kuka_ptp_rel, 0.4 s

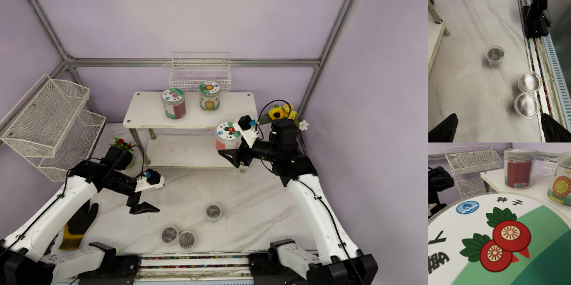R joints 10 65 67 -26 -48 -18, 293 -120 362, 46 85 -27, 88 -48 -2, 83. L joints -18 68 60 -66 46 65, 177 117 216, -4 -75 -67, -100 3 3, 91. Camera -133 -60 885, 64 -2 -77, -2 -100 1

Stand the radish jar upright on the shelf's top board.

R: PTP_REL {A1 -4.44, A2 0.94, A3 8.54, A4 -5.66, A5 6.34, A6 2.95}
R: GRIP(78.7)
L: PTP_REL {A1 1.04, A2 -4.68, A3 -8.91, A4 2.12, A5 0.24, A6 3.13}
L: GRIP(92.6)
